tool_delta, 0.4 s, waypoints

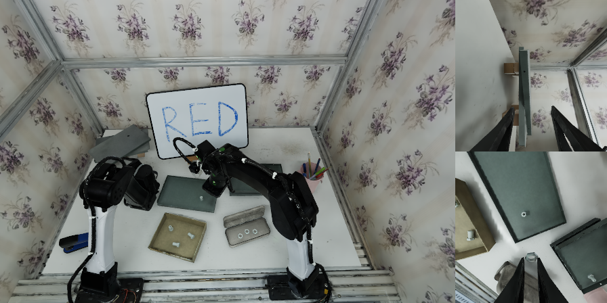R -44 752 449, -14 98 13, 52 -4 85, 16. L -430 782 600, -75 1 66, 0 -100 2, 50. Camera 863, 0 76 65, 100 0 0

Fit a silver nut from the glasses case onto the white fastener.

R545498523499509522495 L499500500500501500501
